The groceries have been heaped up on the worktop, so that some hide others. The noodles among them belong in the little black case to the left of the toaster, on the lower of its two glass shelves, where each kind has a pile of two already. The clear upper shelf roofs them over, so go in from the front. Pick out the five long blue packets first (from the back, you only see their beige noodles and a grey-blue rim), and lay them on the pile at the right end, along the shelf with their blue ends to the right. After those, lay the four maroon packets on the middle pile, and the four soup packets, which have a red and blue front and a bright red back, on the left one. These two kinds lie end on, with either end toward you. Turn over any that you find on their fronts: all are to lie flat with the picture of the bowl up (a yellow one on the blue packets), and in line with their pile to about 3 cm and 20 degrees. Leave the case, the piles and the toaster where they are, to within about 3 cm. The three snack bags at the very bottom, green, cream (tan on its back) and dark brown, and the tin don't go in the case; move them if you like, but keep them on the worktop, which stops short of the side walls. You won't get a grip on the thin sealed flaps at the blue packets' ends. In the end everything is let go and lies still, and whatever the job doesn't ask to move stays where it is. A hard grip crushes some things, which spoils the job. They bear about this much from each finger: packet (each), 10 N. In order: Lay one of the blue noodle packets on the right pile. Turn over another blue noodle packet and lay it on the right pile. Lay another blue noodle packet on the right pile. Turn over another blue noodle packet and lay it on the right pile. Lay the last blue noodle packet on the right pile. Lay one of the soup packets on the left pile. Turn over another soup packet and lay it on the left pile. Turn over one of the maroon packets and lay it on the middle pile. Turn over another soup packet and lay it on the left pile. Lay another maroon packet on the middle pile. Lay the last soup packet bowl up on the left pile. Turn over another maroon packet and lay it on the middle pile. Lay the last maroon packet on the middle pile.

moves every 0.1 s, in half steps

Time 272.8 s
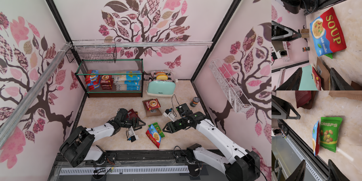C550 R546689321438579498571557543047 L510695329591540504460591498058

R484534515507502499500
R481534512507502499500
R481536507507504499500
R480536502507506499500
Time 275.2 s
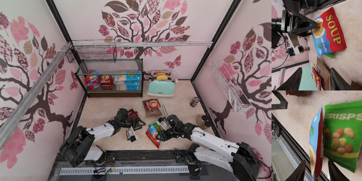C550 R536706314438579498571557542047 L510695330591540504460591498058

R500502503
hold
hold
hold
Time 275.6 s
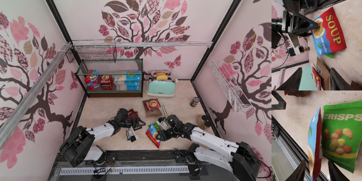C550 R536706314439579499571556542047 L510695330591540504460591498058

hold
R499498499499500501479 L476482504497494494500
R496498498499500501479 L452466507492486489500
R494496497500500500489 L433452508489482483500
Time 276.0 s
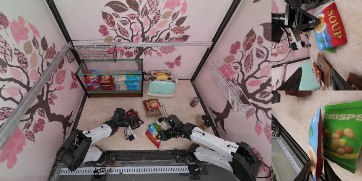C550 R536706314438579498571557542029 L505691332592537511463593497058

R497498497 L452464496486490486500
R497498497 L453470492482492487500
L448474495479492487500
L434468500479486484500
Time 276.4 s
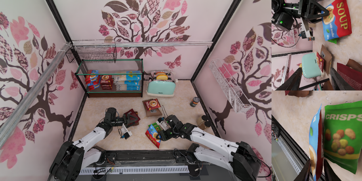C550 R535706314439579499571556542028 L497685334593531519470595492058

R504470490496498498500 L419450508479482478500
R512444483490498498500 L409440509479478473500
R506416492490500501500 L422452511481480477500
R497402503491500508500 L442470506482486481500
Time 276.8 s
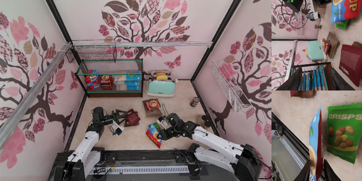C550 R536701313440580497572556541028 L480675340591520537483598487058

R494406508490500510500 L462488503482492487500
R487420521495500515500 L479496498458492479500
R477430533502498523500 L494496494436492470500
R469436546508498528500 L504496490417492463500
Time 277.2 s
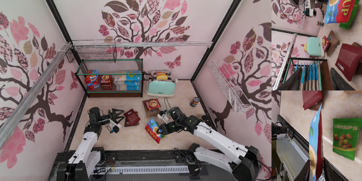C550 R534688318435576498570561538028 L475674341589518541495595469058

R471444542509496527500 L506500492427494467500
R461436554516498531500 L504500493423492466500
R453432564520498536500 L504500493415490463500
R450424578522500540500 L504500493405488458500
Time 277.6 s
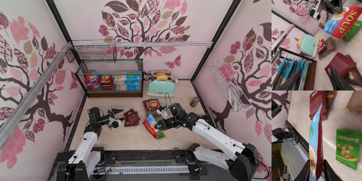C550 R530683325428569502564566539028 L476673341590518540513577438058

R459434564519500534500 L504500493424492467500
R463444557515504530500 L504498493406490460500
R465456550512508524500 L504500493385486449500
R471464542545480515500 L504498496363480440500
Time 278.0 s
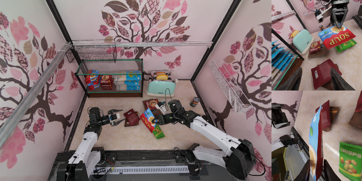C550 R526679332422562507559570541028 L476673340590517540531538413058

R480468531583450506500 L504498496353478436500
R487470521615424498500 L503498497347478433500
R490470515633410494500 L503498497344476433500
R491474511642404492500 L503498497343476431500
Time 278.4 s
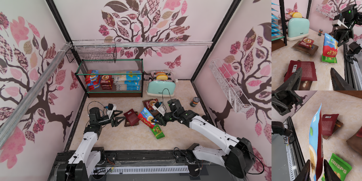C550 R525679334421560509540540583028 L476673340590517540543462418058

R491474511646402490500 L503498497343476431500
R493474510646400490500 L503498497343476431500
R494476508647400489500 L503498497343476431500
R494478508642402489500 L480480502387480442500
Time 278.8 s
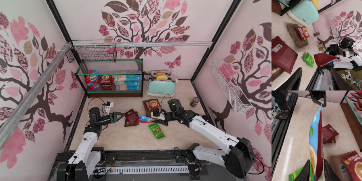C550 R524679334420560510495476597028 L476672341590516540528408474058

R494478508636406489500 L456462506430482453500
R494478508609426493500 L456458506465488470500
R494478508596434494500 L453450509485490476500
R494478508591438496500 L452444513496490479500
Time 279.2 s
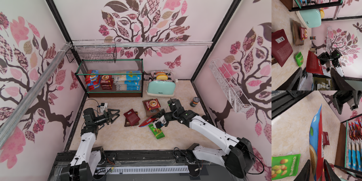C550 R525679333420559510460435565028 L467668343587511549513401499058

R496478507592438495500 L437434524505484482500
R496478507572450497500 L454440519507490487500
R480464528558470508500 L474446528506492489500
R462448547545488521500 L486448541503492486500
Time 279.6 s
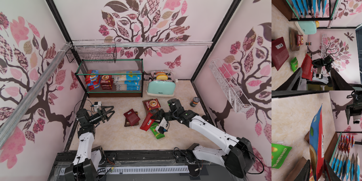C550 R524679334420559511447422533028 L459663346582505557506400501058

R451438561536498529500 L488448551503488486500
R443430568533504535500 L492454541504488490500
R436426569530508537500 L497460525507492496500
R436426564527512537500 L500466514510498499500
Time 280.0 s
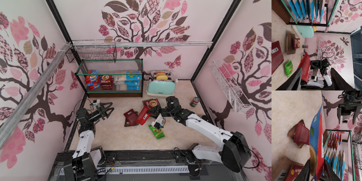C550 R516673344413545520458411521028 L457660351579501561498400504058

R434426564525516537500 L501474510510500502500
R431428566523518539500 L501476510508500503500
R441434560520518536500 L503480509507500502500
R438434562520520536500 L503484509507500502500
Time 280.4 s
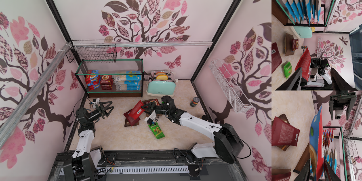C550 R506670351410533529471406516028 L457657352579499561499400501058

R432428562522520537500 L503492506
R444432554520518533500 L500496503
R444428554520518533500
R448424553522518534500
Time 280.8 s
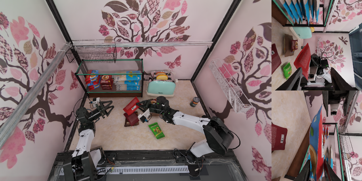C550 R497668357410523537481403513028 L457657353579499561499400499058

R445424550523516533500
R462434539519512529500
R471436533518512524500
R474438531516510523500
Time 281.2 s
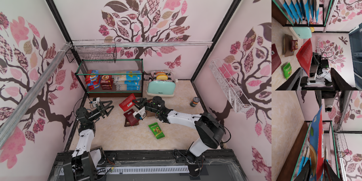C550 R490666362410514542488401508028 L457657353579499561499400499058

R471440528515508522500
R474448525514508520500
R478452521512508519500
R481454521512506516500
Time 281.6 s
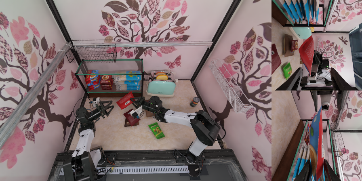C550 R486664364411510545492400506028 L457657353579499561499400499058

R483452519512506516500
R483452519512506516500
R485454517512506516500
R488458514511504514500
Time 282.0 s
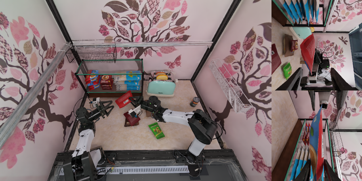C550 R484663365412507546494400504028 L457657353579499561499400499058

R494460511508502514500
R496460510508502514500
R496460510508502511500
R497460508508502511500
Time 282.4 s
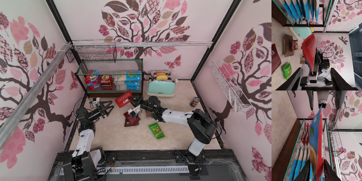C550 R484662366412505547496400502028 L457657353579499561499400499058

R497466508507502510500
R500478506504502507500
R501490504
hold
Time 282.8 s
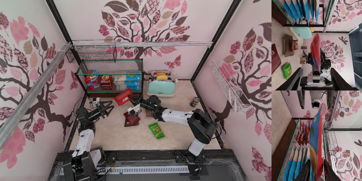C550 R483658367412500547500400500028 L457657353579499561499400499058

hold
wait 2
L504502504501502499500
L505504509504502496500
L511502517504502493500
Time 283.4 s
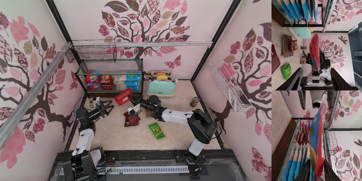C550 R483658367412500547500400500028 L458656353580497560498400498058

L516504523503502492500
L528508529497500491500
R500504500 L532512530493498493500
L529512530492496494500
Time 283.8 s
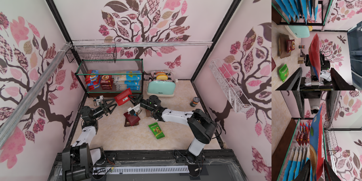C550 R483658367412500547500400500028 L463657357581495558495400499058

L515508527493494496500
L511504526497494497500
L512502521
L517502517
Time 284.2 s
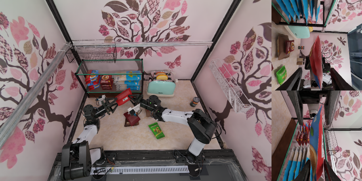C550 R483658367412500547500400500028 L465657359581495559493400501058

L517500517
L514502517500498500500
L514504517
L515504516500500500500
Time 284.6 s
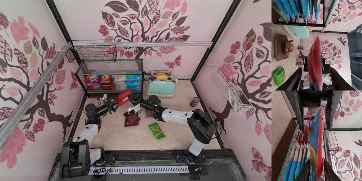C550 R483658367412500547500400500028 L468657361581495559493400501058

L510502513
L504502510
L501502507
L501502507
L501502507
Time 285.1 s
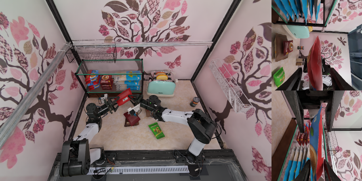C550 R483658367412500547500400500028 L469657362581495559493400501058

L503502506
L501502504
hold
hold
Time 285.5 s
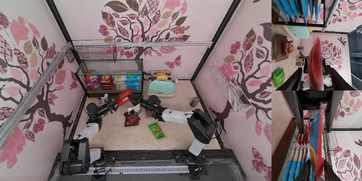C550 R483658367412500547500400500028 L469657362581495559493400501058

hold
hold
L500500500501500501468
L500500500501500501468
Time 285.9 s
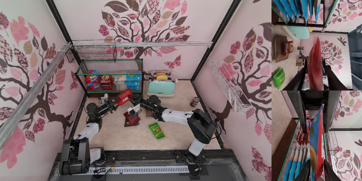C550 R483658367412500547500400500028 L469657362581495559493400501036

L500500500499500501483
hold
hold
hold
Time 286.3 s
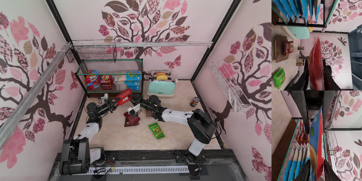C550 R483658367412500548500400500028 L469657362581495559494400501028

hold
hold
hold
hold
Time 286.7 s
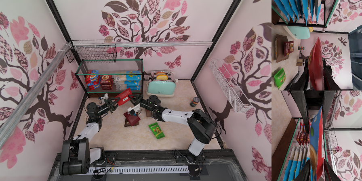C550 R483658367412500548500400500028 L469657362581496559494400501028

hold
hold
hold
R500500500500500500509
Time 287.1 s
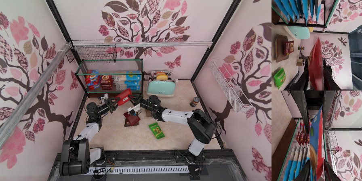C550 R483658367412500548500400500030 L469657362580496559494400501028

R501500501500500500509 L501500501
R526500486500500500506
R550498469499498499500
R575496454
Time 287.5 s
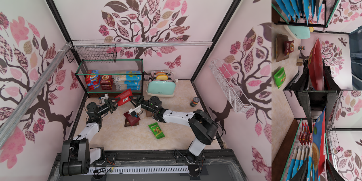C550 R487660364412502547499400501037 L469658362581496559494400502028

R564484463501496501500 L499496501
R568490476500502500500 L487498504
R574506485496508496500 L477498508501502501500
R589518486493512493500 L470500509
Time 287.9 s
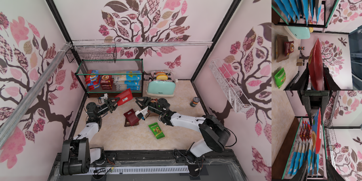C550 R498659361413502549498400501037 L467657363580496559494400502028

R594512491495516491500 L454500516499494501500
R595510495495516491500 L446500519496488501500
R591516496493516490500 L440498521496482501500
R592520498492516491500 L430502525493476501500
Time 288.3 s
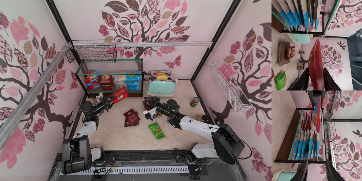C550 R513658361419504558497400503037 L459656366575497566494400502028

R591520496492516491500 L422506525491472503500
R586522495492516491500 L419506525489470503500
R585514499495518491500 L424500525493470504500
R585508502496518493500 L432494524497472506500
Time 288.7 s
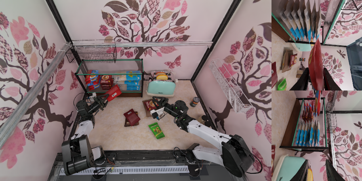C550 R527657362426506567496400504037 L447657370565500576495400504028

R572508503496516493500 L446496519500478506500
R542514498496508493500 L464498512527486540500
R516522493494502494500 L481502507553492576500
R503526492493498496500 L489502503575496605500
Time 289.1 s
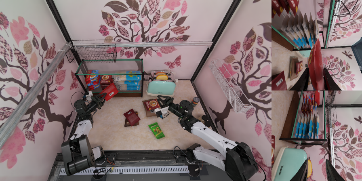C550 R534655363430506571495400504037 L442656372560501580509401495028

R504522493496498496500 L491500503586498619500
R504520493 L493498501592500628500
R504518493 L493498501595500631500
R503514494 L493498501596500632500
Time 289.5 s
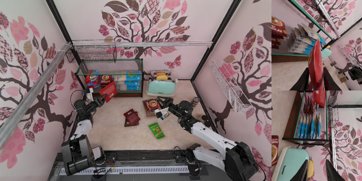C550 R534658363429508570494400506037 L443657372560502580564440453028

R503504494 L494498500597500634500
R503498497 L492498500599500635500
L493498498599500635500
L494498500599500635500
